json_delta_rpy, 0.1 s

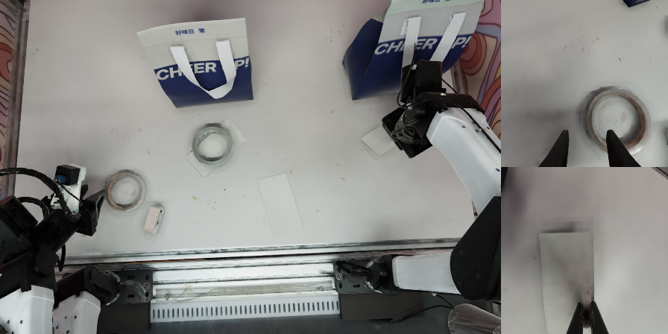R 306 -382 53, 7 -29 -95, -88 -47 8, 8. L 208 320 75, 65 -18 -74, -31 -95 -4, 39. Camera 128 -26 773, 17 0 -99, -4 -100 -1

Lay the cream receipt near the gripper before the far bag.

{"right": {"position": {"x": -1.5, "y": -0.5, "z": -9.2}, "rotation": {"roll": -0.1, "pitch": -0.2, "yaw": 0.0}, "grip": 0.00}, "left": {"position": {"x": -1.7, "y": 2.2, "z": -0.8}, "rotation": {"roll": -0.5, "pitch": 0.1, "yaw": -0.4}, "grip": 0.43}}
